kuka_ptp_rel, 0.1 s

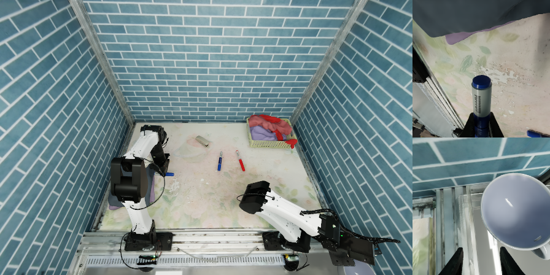R joints -120 27 24 -50 -14 -19, -54 -476 110, -10 -63 -77, -99 11 3, 42. L joints -4 107 88 -88 8 -84, 276 261 130, -30 -12 -95, 94 -17 -28, 17. Camera -125 69 895, 64 -2 -77, -1 -100 2

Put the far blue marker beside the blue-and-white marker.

R: PTP_REL {A1 0.08, A2 -0.06, A3 -0.03, A4 -0.05, A5 -0.02, A6 0.04}
R: GRIP(43.0)
L: PTP_REL {A1 -3.06, A2 4.15, A3 5.10, A4 0.45, A5 -0.58, A6 1.47}
L: GRIP(0.0)
